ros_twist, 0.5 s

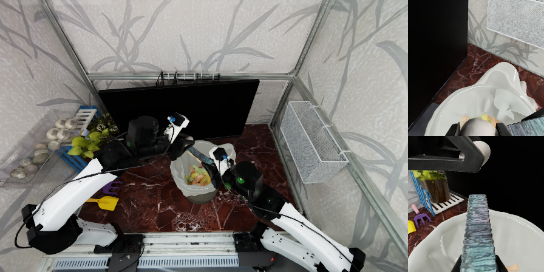R 211 -79 349, 67 72 -19, 73 -68 0, 23. L 264 -13 417, 52 -75 -41, -81 -58 3, 33. Camera -122 -65 894, 65 -1 -76, -1 -100 0

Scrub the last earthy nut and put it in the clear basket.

right_twist: {linear: {x: -0.003, y: -0.003, z: 0.006}, angular: {x: 0.00, y: -0.01, z: 0.00}}
right_gripper: {position: 0.000}
left_twist: {linear: {x: 0.001, y: 0.004, z: 0.008}, angular: {x: 0.00, y: 0.00, z: 0.00}}
left_gripper: {position: 0.000}
